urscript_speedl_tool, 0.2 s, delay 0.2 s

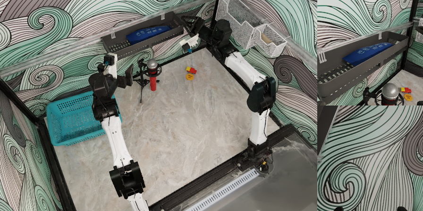R 109 730 903, -81 -16 56, -14 -88 -45, 47. L -157 747 661, 32 3 95, 95 -1 -32, 90. Camera 1189, -1 85 53, 100 1 0

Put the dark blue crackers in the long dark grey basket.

speedl(in_tool([0.000, 0.003, 0.001, 0.00, 0.00, 0.00]), a=5) # right
rq_move(120) # right
speedl(in_tool([0.000, 0.000, 0.000, 0.00, 0.00, 0.00]), a=5) # left
rq_move(0) # left
